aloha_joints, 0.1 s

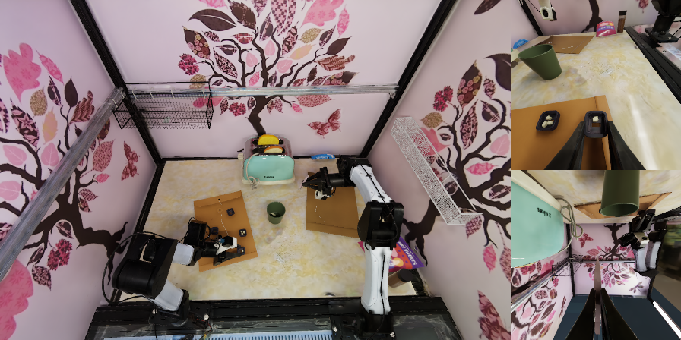R joints 2 138 126 -81 -79 87, 457 -122 211, -4 98 -19, -100 -4 0, 9. L joints -5 91 18 17 62 57, 223 138 46, 18 -90 -40, -98 -16 -8, 30. Camera -85 39 907, 65 5 -76, 8 -100 0
[-0.088, 1.597, 0.311, 0.302, 1.081, 0.994, 0.32, 0.038, 2.414, 2.207, -1.417, -1.381, 1.524, 0.10]

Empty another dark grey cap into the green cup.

[-0.097, 1.535, 0.472, -0.029, 1.114, 1.133, 0.21, 0.038, 2.414, 2.207, -1.417, -1.381, 1.524, 0.00]
